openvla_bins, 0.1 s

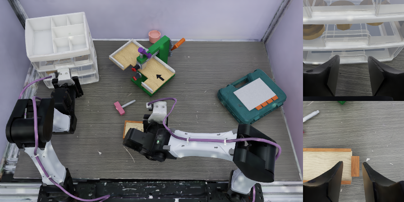R 17 91 939, 6 -51 86, 100 5 -4, 32. L -340 -85 1065, -14 -80 58, 99 -12 8, 47. Camera 980, 0 -49 -87

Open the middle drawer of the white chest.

128 128 128 128 128 128 91 128 128 128 128 128 128 132
